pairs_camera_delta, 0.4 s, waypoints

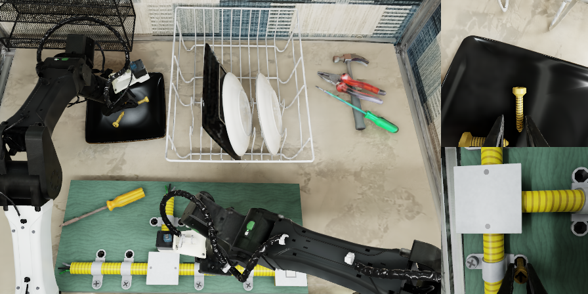R -41 219 782, -42 38 82, 4 -90 44, 14. L -231 -122 987, 51 14 85, 41 83 -37, 22. Camera 881, 2 -42 -91

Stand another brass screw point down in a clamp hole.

R: position x=+6 y=+1 z=+1 rotation rx=-0.2 ry=+1.4 rz=-0.6 grip=-14 | L: position x=+3 y=+4 z=+5 rotation rx=-0.9 ry=-0.1 rz=+0.5 grip=-1
